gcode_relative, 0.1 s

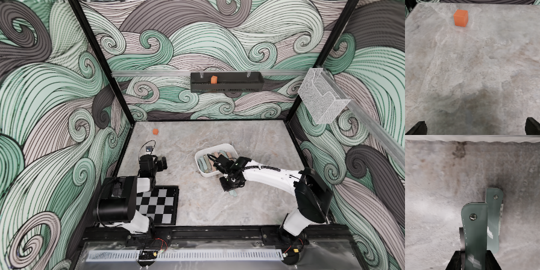R 213 -71 69, 13 4 -99, 33 -94 1, 22. L 379 332 63, 85 9 -52, 11 -99 1, 93. Camera -125 58 876, 64 0 -76, -1 -100 -1

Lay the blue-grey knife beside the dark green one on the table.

T1 G91 G1 X-0.6 Y-0.2 Z-12.8 A0.1 B-0.2 C0.0 S0.0
